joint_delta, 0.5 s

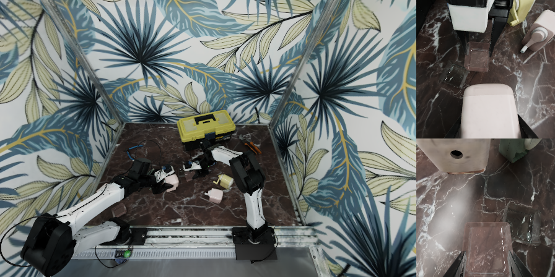R joints 30 120 80 -41 -43 -77, 300 0 56, -24 66 -72, 94 35 0, 47. L joints -24 65 33 -20 29 28, 229 112 117, 28 -66 -70, -90 -43 5, 53. Camera -99 -65 896, 62 -2 -79, -1 -100 2

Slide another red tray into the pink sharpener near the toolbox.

R517486433493475415493 L428416314760450383493
